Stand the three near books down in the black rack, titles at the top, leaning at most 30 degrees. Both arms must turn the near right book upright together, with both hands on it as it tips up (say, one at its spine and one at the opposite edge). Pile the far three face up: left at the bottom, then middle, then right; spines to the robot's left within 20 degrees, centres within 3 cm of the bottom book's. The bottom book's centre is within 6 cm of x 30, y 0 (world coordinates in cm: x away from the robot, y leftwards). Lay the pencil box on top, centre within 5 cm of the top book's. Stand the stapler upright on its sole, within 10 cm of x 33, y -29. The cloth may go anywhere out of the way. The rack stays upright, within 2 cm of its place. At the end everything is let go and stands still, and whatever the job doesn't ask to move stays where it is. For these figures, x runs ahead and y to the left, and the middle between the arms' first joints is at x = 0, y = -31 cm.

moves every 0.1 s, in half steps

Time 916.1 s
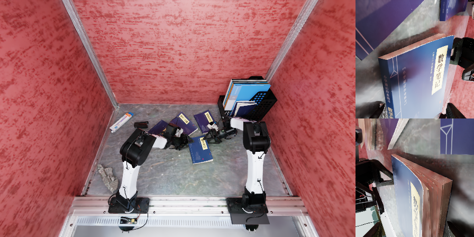C551 R550716373416553486552585508060 L526717367582555515554416510058

R481508480499494497500 L517502497
R481506480499494497500 L517502497
R481506480499494497500 L518502495
R481506480499494497500 L518502495
R481508480499494497500 L517502497
R481506480499494497500 L517502497
R481506480499494497500 L517502497
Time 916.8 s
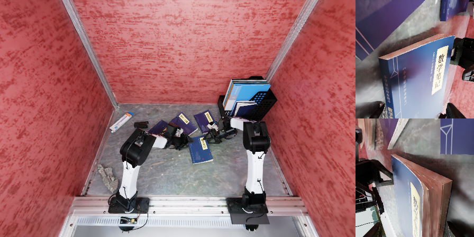C551 R550716373416553486552585508060 L526717367582555515554417511058

R481508480499494497500 L517502497
R481506480499494497500 L517502497
R481508480499494497500 L517502497
R481506480499494497500 L517502497
R481506480499494497500 L517502497
R480504482498494499500 L523494498504504495500
R477502483497494501500 L527484499507504494500
R480492482499494502500 L528476498507504494500
R480482482 L526466497509504495500
R480472482507494503500 L524458496514502498500
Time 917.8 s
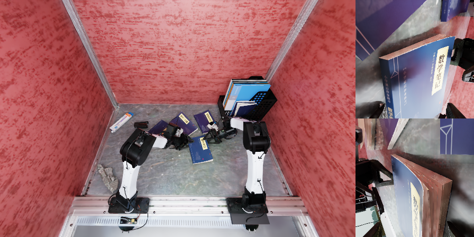C551 R550716373416553486552585509060 L526717367582556515554417511058

R480460482515494505500 L524450496521502501500
R482450478519494507500 L522440491524502500500
R480440477522494510500 L519430489528504498500
R477434483521496512500 L516422490529506496500
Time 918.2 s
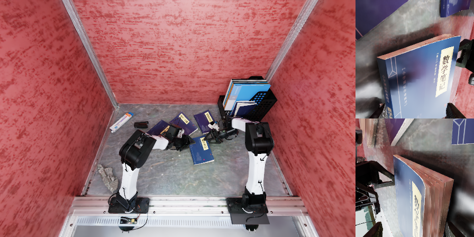C551 R551714371418555489554583514060 L528715365579559518559419508058

R476434486520498514500 L515416492529508494500
R469436496518500513500 L510418494527514490500
R463440503516502514500 L506422492523520489500
R452450513510506511500 L495436497517526488500
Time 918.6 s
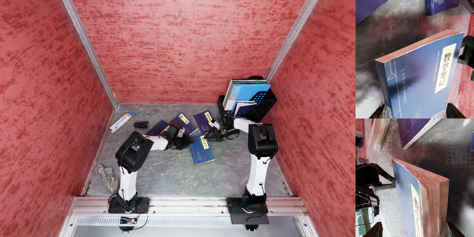C551 R550709372417556494554582520060 L527711364578560519560420501059

R443460517506508512500 L487444505513530486500
R433464524504512511500 L475442524510530483500
R429466528504514511500 L470440539513530482500
R432466523504512511500 L471446546513528482500
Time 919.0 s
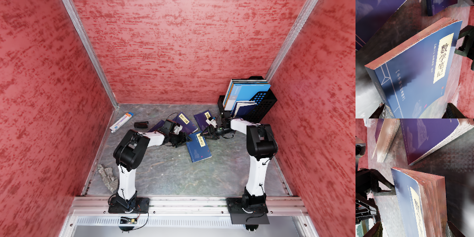C551 R543708377417555501555582518060 L521709368580559512559420498059

R433466515504508511500 L478452543514526484500
R443466504499504511500 L490456531511522485500
R452466495499500511500 L499458521511518485500
R460478486492496512500 L510468511504516482500
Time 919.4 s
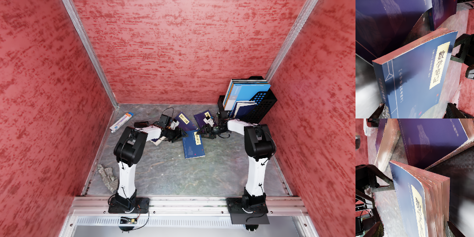C551 R539708379417556504556582513060 L516709374580559510559420495059

R466490477486492511500 L516480508496512480500
R469506481485492508500 L517492506492510483500
R471518486481492507500 L515500505489508486500
R476524495486494507500 L509500509493506488500
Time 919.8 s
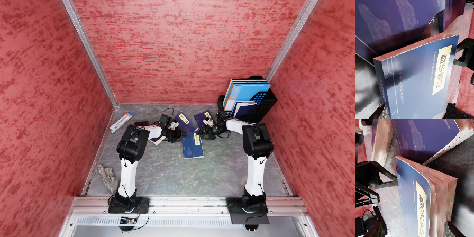C551 R539711379418557500557582507060 L515713376581558507558419499059

R480522500491496505500 L504500511494504490500
R488518501491496505500 L497510512494502495500
R496518500492498503500 L490518511492500498500
R498520499492498503500 L487522509491498500500
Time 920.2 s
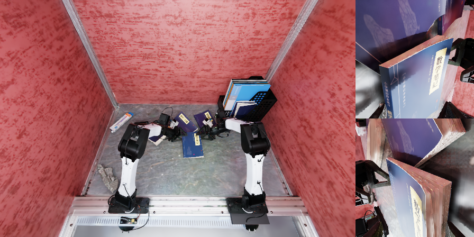C551 R539714380418557498557582503060 L515714378582556505556417502059

R503518499493498501500 L482522505491498500500
R506508501 L477512502493498501500
R513502502 L475498501
R514496498 L472490502
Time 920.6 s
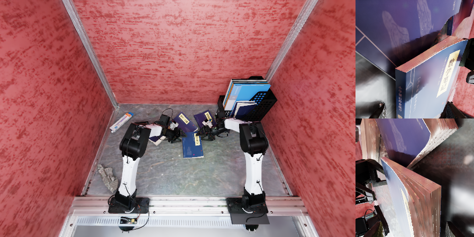C551 R539715379418557495557582501060 L515717377582557503557418504059

R520496500 L468488502
R517498501 L471488502
R510498502 L475488501
R504500500 L478488500
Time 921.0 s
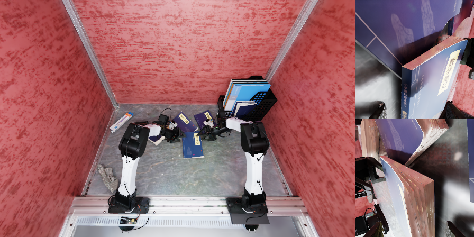C551 R541715379418557495557582501060 L513717378582557503557418504059

L480488500
L480488500
L479488501
L484488501
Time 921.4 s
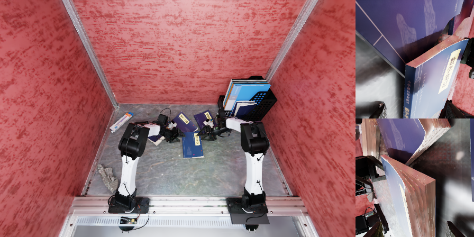C551 R541715379418557495557582502060 L512717378582557502557418505059

L488488501
L496490500
L502490501
L503490504
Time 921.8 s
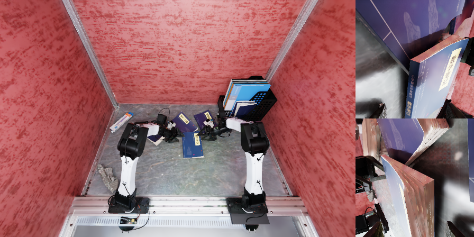C551 R541715379418556495556583502060 L510716377582557502557418506059

L503494504
L504498502
hold
hold
R499510497 L504508495
